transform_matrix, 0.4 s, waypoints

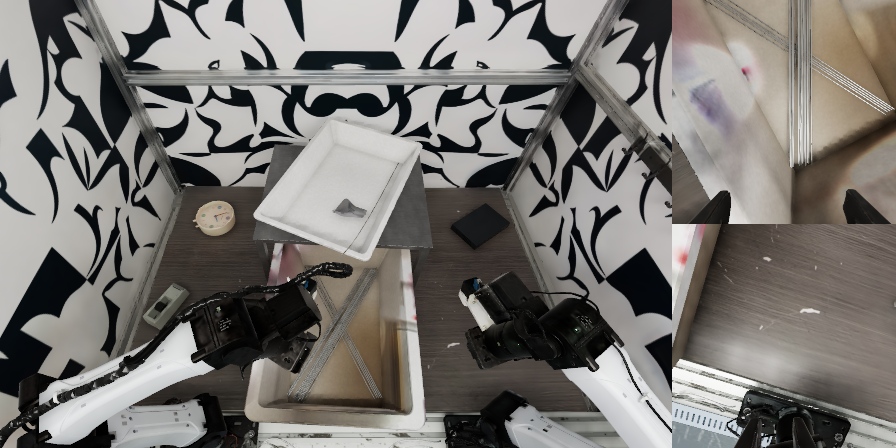R 125 -238 219, 25 9 -96, 31 -95 0, 20. L 133 125 232, 33 -19 -92, -51 -86 -1, 69. Camera -106 48 903, 61 -1 -79, 0 -100 1
right matrix: 0.916 0.313 0.251 0.125 0.301 -0.950 0.085 -0.238 0.265 -0.002 -0.964 0.219; gripper: 0.020
left matrix: 0.792 -0.514 0.330 0.133 -0.477 -0.858 -0.192 0.125 0.382 -0.006 -0.924 0.232; gripper: 0.069

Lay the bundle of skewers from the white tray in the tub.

right matrix: 0.916 0.313 0.250 0.125 0.302 -0.950 0.084 -0.238 0.264 -0.002 -0.965 0.219; gripper: 0.021
left matrix: 0.798 -0.511 0.320 0.130 -0.476 -0.859 -0.187 0.126 0.370 -0.003 -0.929 0.234; gripper: 0.070
